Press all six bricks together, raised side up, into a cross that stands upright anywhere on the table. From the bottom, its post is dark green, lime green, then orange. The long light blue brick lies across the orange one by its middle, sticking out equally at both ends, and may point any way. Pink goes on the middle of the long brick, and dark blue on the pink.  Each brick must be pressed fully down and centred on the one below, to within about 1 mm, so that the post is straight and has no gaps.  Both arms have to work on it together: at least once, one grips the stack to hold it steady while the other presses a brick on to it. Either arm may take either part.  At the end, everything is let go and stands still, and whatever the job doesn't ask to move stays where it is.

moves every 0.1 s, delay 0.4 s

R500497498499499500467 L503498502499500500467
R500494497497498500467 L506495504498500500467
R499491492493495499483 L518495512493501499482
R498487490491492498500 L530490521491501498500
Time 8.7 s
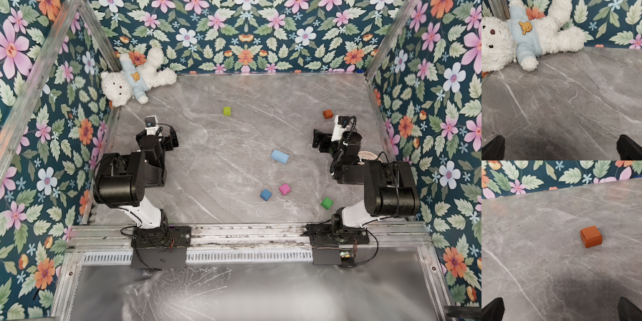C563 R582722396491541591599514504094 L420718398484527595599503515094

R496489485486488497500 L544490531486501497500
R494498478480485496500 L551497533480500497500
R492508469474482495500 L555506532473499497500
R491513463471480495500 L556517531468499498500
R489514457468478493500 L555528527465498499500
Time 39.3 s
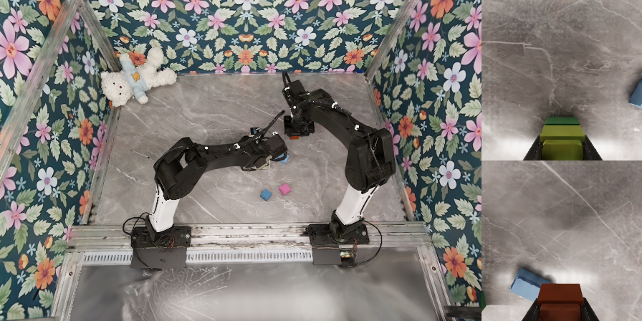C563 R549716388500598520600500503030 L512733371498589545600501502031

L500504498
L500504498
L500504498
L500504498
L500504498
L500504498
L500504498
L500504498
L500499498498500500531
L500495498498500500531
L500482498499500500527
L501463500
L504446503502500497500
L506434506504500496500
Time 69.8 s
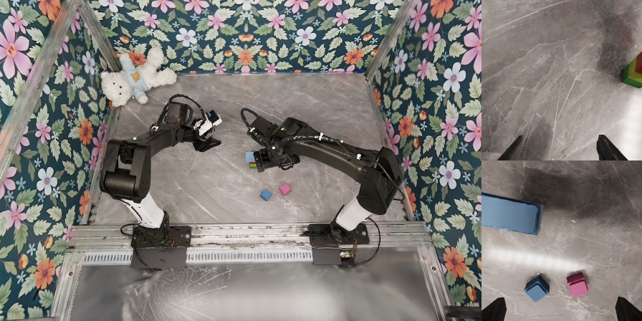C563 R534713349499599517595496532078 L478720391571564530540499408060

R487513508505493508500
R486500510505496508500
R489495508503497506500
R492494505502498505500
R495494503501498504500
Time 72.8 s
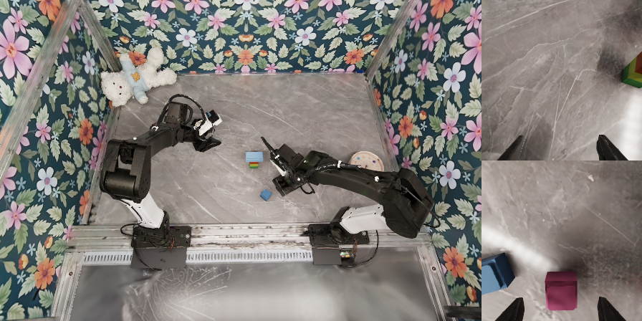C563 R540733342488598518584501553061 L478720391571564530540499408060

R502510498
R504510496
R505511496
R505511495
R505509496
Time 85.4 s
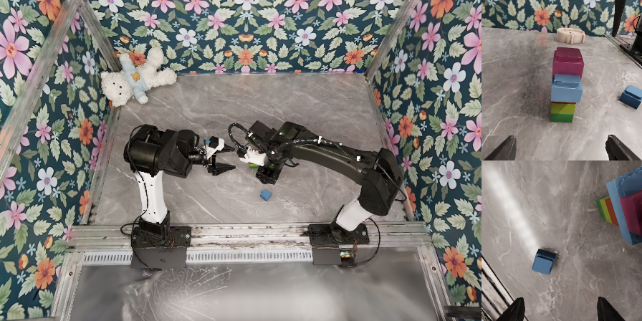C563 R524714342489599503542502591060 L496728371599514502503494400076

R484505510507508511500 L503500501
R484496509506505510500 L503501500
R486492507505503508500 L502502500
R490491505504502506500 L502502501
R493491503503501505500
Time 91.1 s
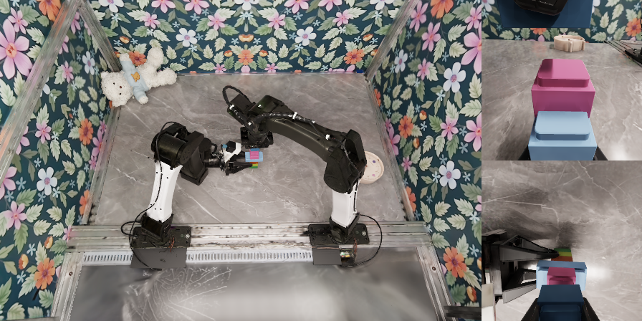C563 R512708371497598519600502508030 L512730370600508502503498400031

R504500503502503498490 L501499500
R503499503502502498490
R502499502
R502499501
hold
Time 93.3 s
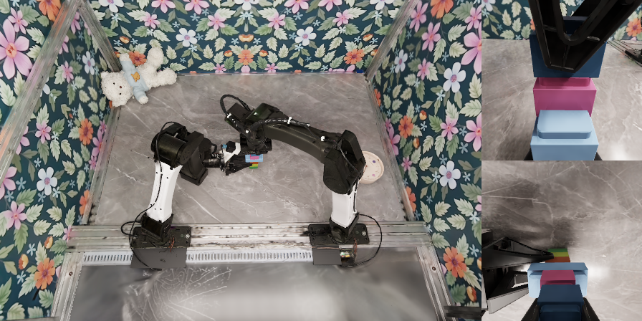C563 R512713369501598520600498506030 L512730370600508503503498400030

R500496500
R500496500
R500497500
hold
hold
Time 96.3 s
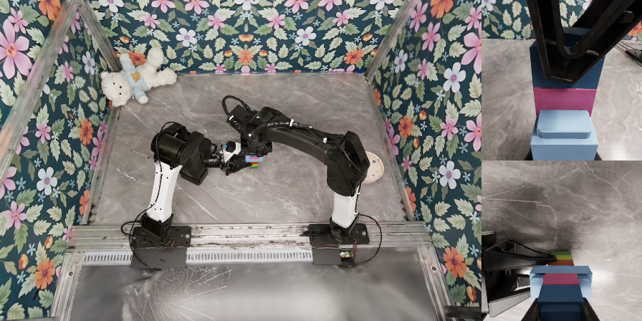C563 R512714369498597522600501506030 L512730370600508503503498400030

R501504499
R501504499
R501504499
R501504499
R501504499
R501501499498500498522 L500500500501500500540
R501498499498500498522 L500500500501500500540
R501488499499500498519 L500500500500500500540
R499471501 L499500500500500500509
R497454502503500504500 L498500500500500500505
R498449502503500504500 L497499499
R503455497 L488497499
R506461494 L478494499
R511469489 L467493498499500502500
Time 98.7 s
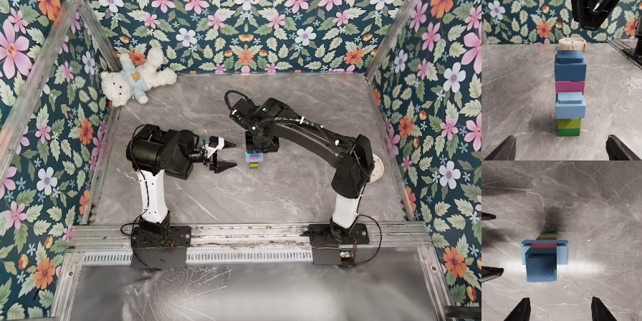C563 R517703364502598519600497506051 L497723372599509504504503400076

R501487498502501503500 L498506497
R500493499 L498505499
R499498500 L499504500
L499503500
R498499501 L500503500
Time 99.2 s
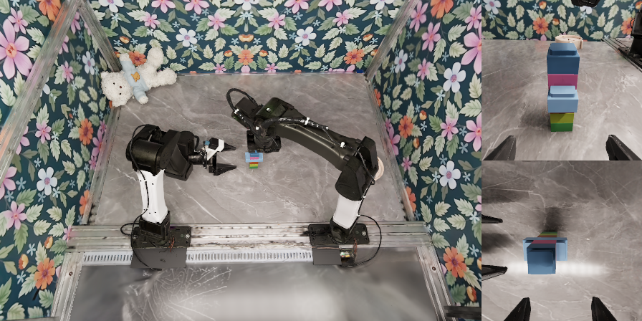C563 R517700364499598521600499506051 L496724370599511503503500400076

R498499501 L500503500
R498499501 L500502500
R499500501
hold
hold
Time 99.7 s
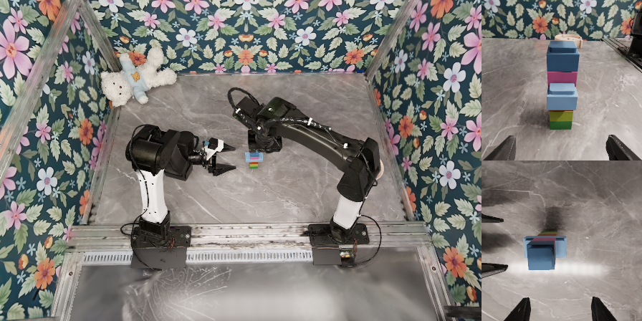C563 R518699363499598521600500505051 L496725370599511503503499400076

hold
hold
hold
hold
hold
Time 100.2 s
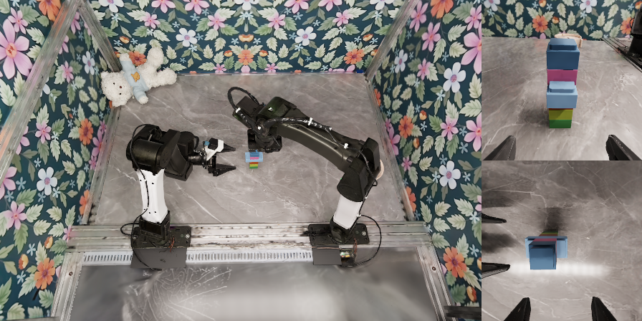C563 R517699363498598521600500505051 L496725370599511502503498400076

hold
hold
hold
hold
hold
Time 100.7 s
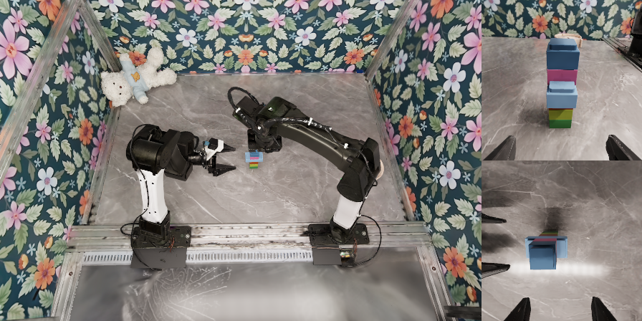C563 R517699363498598521600500505051 L496725370599511502503498400076

hold
hold
hold
hold
hold
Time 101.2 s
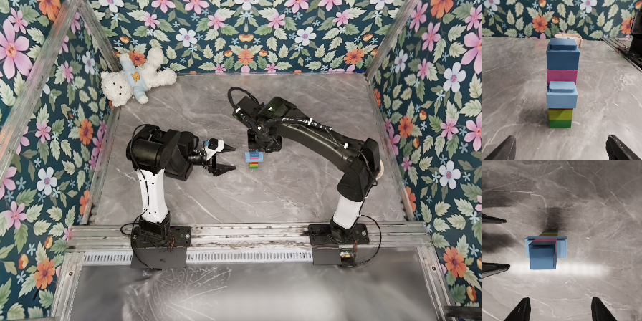C563 R517699363498598521600500505051 L496725370599511502503498400076

done
